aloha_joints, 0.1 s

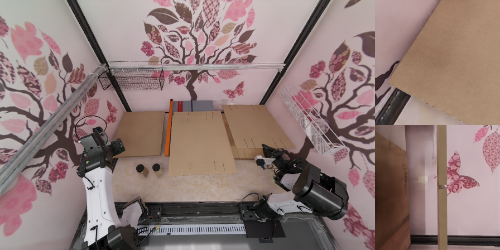R joints -44 87 14 64 -64 -95, 305 -394 153, 94 34 -6, 7 -2 100, 4. L joints 30 58 57 -40 2 1, 269 455 247, 67 35 -66, 46 -89 0, 75. Camera -58 63 800, 64 0 -77, -2 -100 -1
[0.529, 1.016, 0.993, -0.702, 0.029, 0.026, 0.82, -0.775, 1.516, 0.238, 1.125, -1.122, -1.663, 0.04]

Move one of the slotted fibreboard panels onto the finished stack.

[0.529, 1.016, 0.993, -0.702, 0.029, 0.026, 0.82, -0.797, 1.693, 0.210, 1.293, -1.159, -1.813, 0.00]
